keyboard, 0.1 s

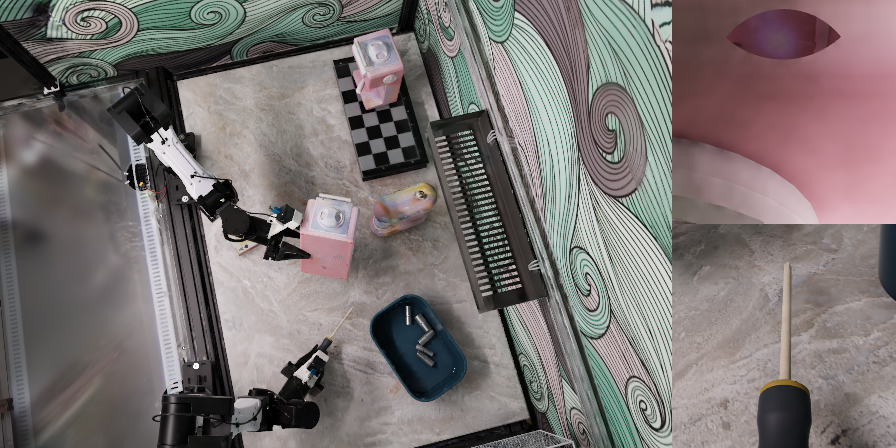R -40 1372 9, 49 42 76, 80 13 -58, 25. L -65 1227 247, 94 21 -26, -18 -34 -92, 46. Camera 1417, 0 97 24, 100 0 0

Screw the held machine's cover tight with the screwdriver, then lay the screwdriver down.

R> f7 x25 L> d5 f6 s12 i3 q3 x45
